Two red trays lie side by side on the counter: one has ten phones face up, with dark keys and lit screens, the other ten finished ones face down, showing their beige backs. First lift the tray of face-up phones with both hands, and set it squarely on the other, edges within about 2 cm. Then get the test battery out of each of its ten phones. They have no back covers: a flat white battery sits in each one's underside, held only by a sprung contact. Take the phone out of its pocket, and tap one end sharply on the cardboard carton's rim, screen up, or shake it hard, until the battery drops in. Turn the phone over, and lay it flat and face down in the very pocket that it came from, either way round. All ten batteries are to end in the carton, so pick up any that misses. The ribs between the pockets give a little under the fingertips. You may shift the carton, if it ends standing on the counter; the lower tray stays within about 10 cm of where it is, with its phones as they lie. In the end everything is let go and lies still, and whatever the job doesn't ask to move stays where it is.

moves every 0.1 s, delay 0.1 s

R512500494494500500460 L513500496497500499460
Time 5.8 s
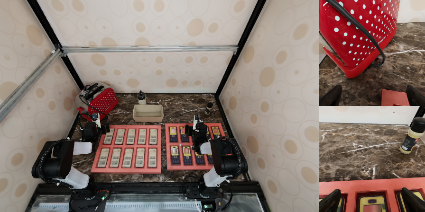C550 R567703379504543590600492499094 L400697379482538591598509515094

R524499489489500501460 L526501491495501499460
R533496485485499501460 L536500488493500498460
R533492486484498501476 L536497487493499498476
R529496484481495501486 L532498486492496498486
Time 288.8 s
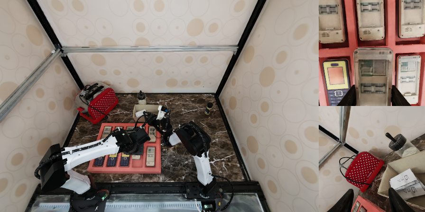C550 R485686390437492577542580542055 L469693332506594532600495496048

R500509498477498522500 L499511496503495502490
R500509498479498520500 L498513495502496502490
R500509498481498517500 L498510496502497502490
R500509498483498515500 L497510497502497503490
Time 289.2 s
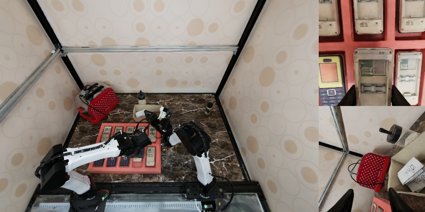C550 R485687389438493578521594525055 L470695330506594533600494498048

R500509498484499514500 L497510497502497503490
R500509498484499514500 L496511496502497503490
R500509499486499512500 L495510497502497503490
R501509499489499508500 L495508499502497503490
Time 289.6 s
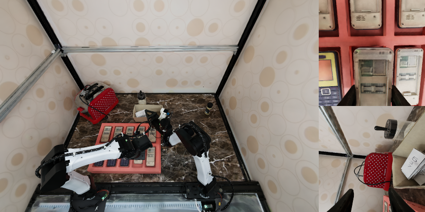C550 R484688389438494578506599513055 L471697328506594533600494499048

R501509499492499504500 L495505502502497503490
R500509498495499501500 L494505503502498503490
R500509498496499499500 L493505503502498504490
R500509498497499499500 L493505502502498504490
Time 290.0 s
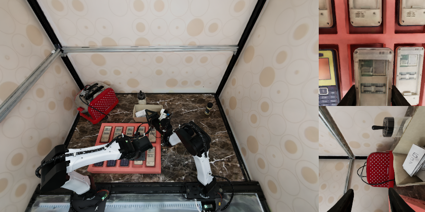C550 R484688389438494578500600508055 L472698327507594533600493499048

R500509498497499498500 L494504502502498504490
R500509498497499498500 L495503501501499503490
R500509499497500498500 L497501500
R501508499497500498500 L498501499
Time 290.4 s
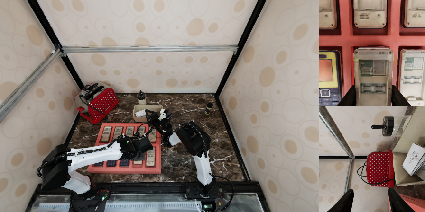C550 R484688388438494578499600507055 L471699328504594535600496501048

R501507499 L498501499
R501505499 L499501499
R501503499 L499500499
R501502499
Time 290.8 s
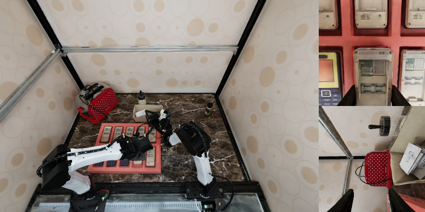C550 R484690388438497578501600505055 L470699328503594535600496501048

hold
hold
hold
hold
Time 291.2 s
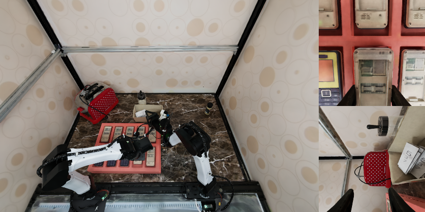C550 R484690388438498578501600504055 L470699328503594535600497501048

hold
L501499499500500499490
L501499497
L501499497
L501499498
L499506499499499501490
L498511498498499503490
L497511498498499503490
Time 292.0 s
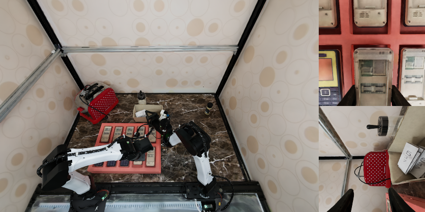C550 R484690388438498578501600504055 L470699327503594535600497500048

L497508498
L498503499500500500514
L499502499
L499502499
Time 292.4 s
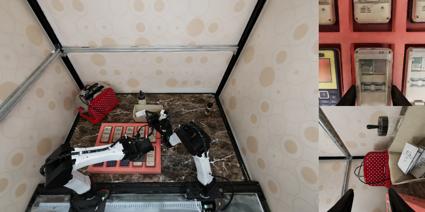C550 R484690388438498578501600504055 L470702327500594533600500501056

L500501500500500500491
L501500500500500499491
L501500500500500499494
hold
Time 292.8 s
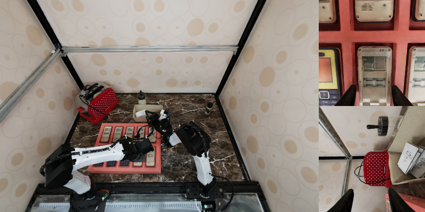C550 R484690388438498578501600504055 L470702327499594533600500501052

hold
hold
L500486500
L500474500
L487475501
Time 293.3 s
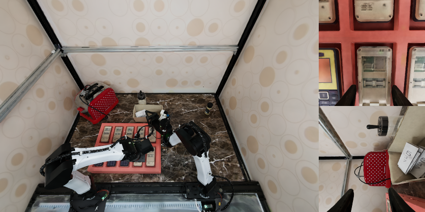C550 R484690388438498578501600504055 L470702327500594533600500501052

L474480501
L474490499
L470499498498501503510
L473503498498502503510
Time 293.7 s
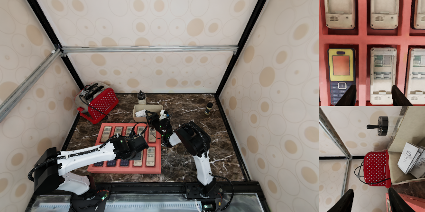C550 R484690388438498578501600504055 L464695327502594535600497502054

L472503499498502502506
L481500500
L486501500
L488504498498503501500
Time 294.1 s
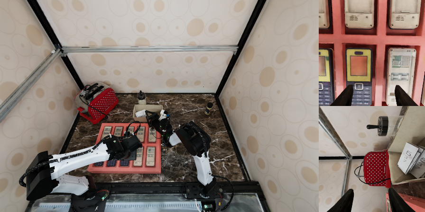C550 R484690388438498578501600504055 L457696327500594535600498503061

L487506499498502501500
L490504500
L492503501
L494503501
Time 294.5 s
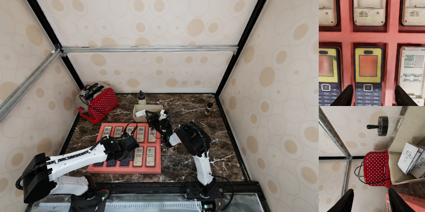C550 R484690388438498578501600504055 L453698327499594534600500503061

L494502501
L495502501
L497501501
hold
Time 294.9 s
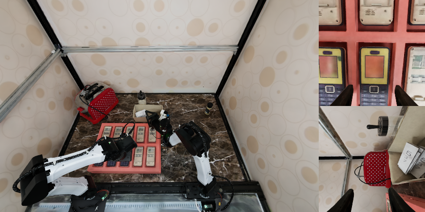C550 R484690388438498578501600504055 L450699327499594534600501503061

L501499501
L501499501
L501499501
hold
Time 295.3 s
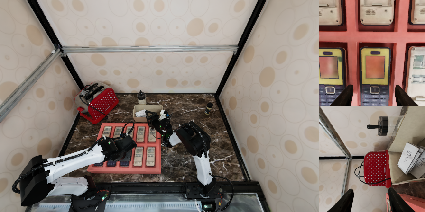C550 R484690388438498578501600504055 L450699327499594534600500502061

hold
hold
hold
L501503500
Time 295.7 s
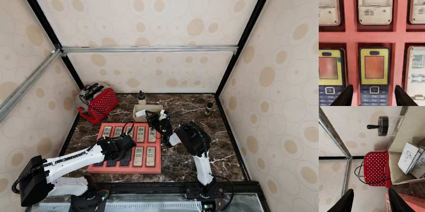C550 R484690388438498578501600504055 L450699327500594533600500501061

L501506500
L502511501
L502514502
L503517502
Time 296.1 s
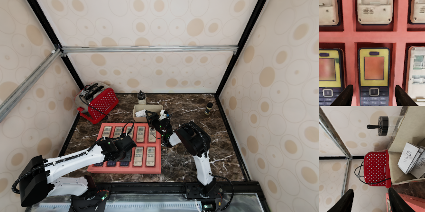C550 R484690388438498578501600504055 L450701327501594534600499501061

L502519501
L502520501
L502523501
L502523501
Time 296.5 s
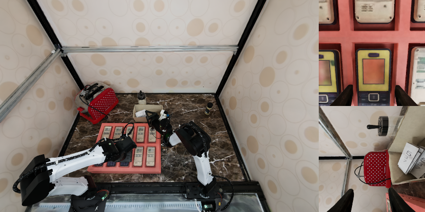C550 R484690388438498578501600504055 L451703327501594534600498501061

L502523501
L501522500500499501476
L500521499500499501476
L504508500500499499487
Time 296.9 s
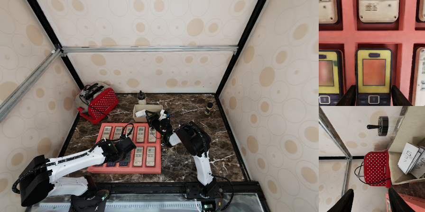C550 R484690388438498578501600504055 L449703327500594535600500501050

L504503499498499500490
L505486499499499499490
L504475498498499500490
L504465498
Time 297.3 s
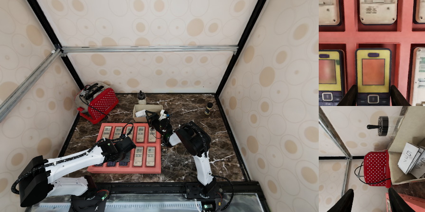C550 R484690388438498578501600504055 L450701327500594535600500501048

L504459508499500500490
L502460515499501501490
L501473521499509502490
L501486524498516504490
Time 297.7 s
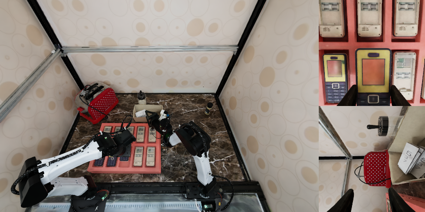C550 R484690388438497578501600504055 L452689331504593536600496501048

L504495528498522505490
L508494534498524504490
L513491540500525501490
L516489543501525500490
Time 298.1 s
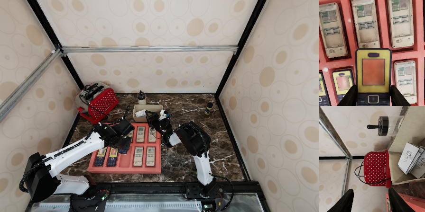C550 R484690388438497578501600504055 L452687341505595532599500485048

L517489543502526499490
L518490543502526499490
L518490544502525499490
L518490544502525499490
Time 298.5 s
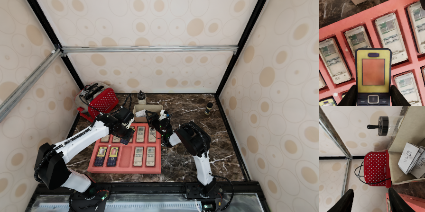C550 R484690388438497578501600504055 L455685354511595530593500464048

L517491543502525499490
L515492541501525499490
L514493539500525499490
L514493537499524500490
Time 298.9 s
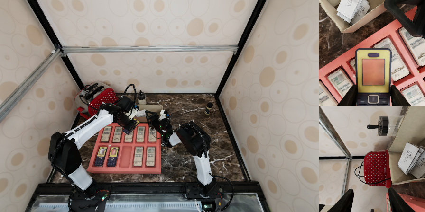C550 R484690388438497578501600504055 L459682369518594529584501445048

L511496524499518500490
R492500494500498500500 L508499509498512500490
R486500489501496500500 L505501498498507500490
R483500486501495500500 L505500498498504499490
